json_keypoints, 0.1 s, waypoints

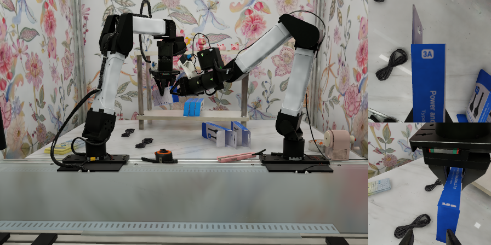R 215 66 204, 58 76 -29, 78 -62 -6, 33. L 309 116 188, 9 4 -100, 56 -83 1, 21. Camera -1071 -17 333, 98 4 -19, 4 -100 -1
{"right": {"points": [145.3, -25.3, 238.5, 194.7, 82.2, 205.5, 236.1, 49.2, 202.4]}, "left": {"points": [297.9, 111.1, 307.7, 319.9, 99.3, 188.6, 297.3, 133.2, 188.0]}}

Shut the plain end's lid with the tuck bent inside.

{"right": {"points": [122.0, 4.7, 244.2, 205.8, 83.3, 198.4, 234.6, 30.7, 200.2]}, "left": {"points": [298.4, 113.4, 305.5, 320.4, 105.6, 186.1, 298.4, 138.5, 186.5]}}
